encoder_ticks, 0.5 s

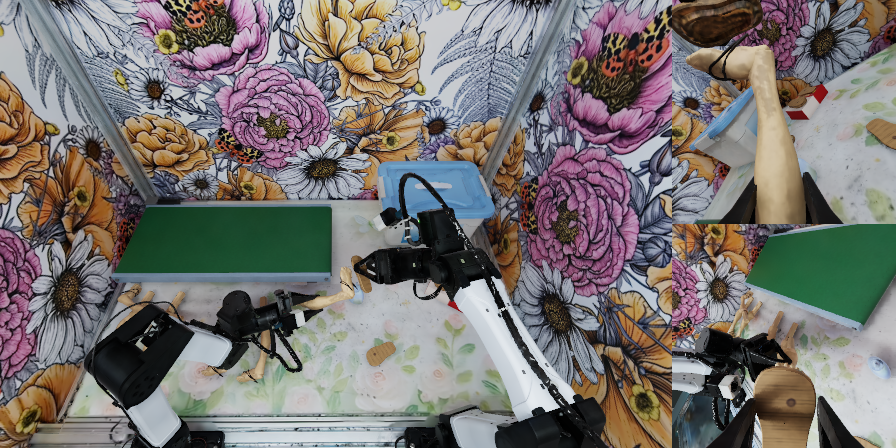R joints 13 76 76 -48 -43 9, 293 -116 291, 33 77 -54, 49 -63 -60, 43. L joints -32 102 28 73 41 40, 275 -4 159, 28 -96 -1, -74 -21 -63, 30. Camera -104 -49 901, 65 -1 -76, -1 -100 0
2198,2908,2912,1498,1563,2152,43,1680,3211,2367,2881,2517,2499,30

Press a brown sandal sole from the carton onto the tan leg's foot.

2198,2913,2902,1514,1558,2157,40,1680,3211,2367,2881,2517,2500,0
